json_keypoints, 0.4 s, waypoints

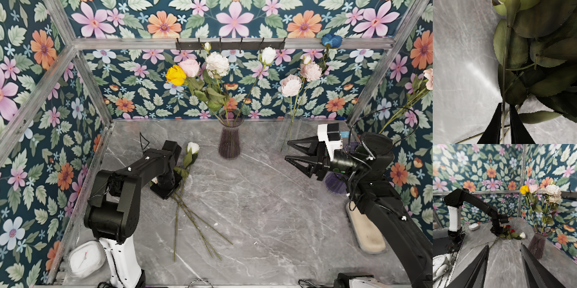R 292 -136 352, 30 95 -1, 95 -31 -2, 50. L 346 245 26, 7 7 -99, 81 -59 2, 13. Camera -119 61 886, 63 0 -77, 0 -100 0
{"right": {"points": [255.8, -249.9, 352.8, 258.9, -124.9, 352.5, 325.8, -146.3, 350.9]}, "left": {"points": [337.3, 236.5, 145.6, 359.6, 235.4, 26.5, 332.7, 254.8, 26.0]}}

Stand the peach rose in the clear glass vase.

{"right": {"points": [255.8, -249.8, 352.9, 259.2, -124.9, 352.6, 325.6, -146.2, 350.9]}, "left": {"points": [334.9, 238.1, 139.4, 357.0, 239.4, 20.3, 330.7, 259.4, 20.2]}}
